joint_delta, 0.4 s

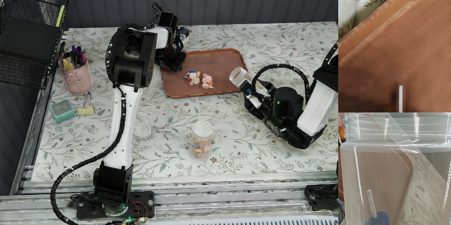R joints 38 108 18 78 21 -40, 345 -113 73, 94 27 -19, 32 -66 68, 53. L joints -16 133 101 -30 10 15, 520 124 17, 40 -27 -87, -56 -83 0, 34. Camera -399 182 861, 64 -3 -77, -4 -100 0

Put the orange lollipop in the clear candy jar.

R500500500500500500460 L497496482511501501501
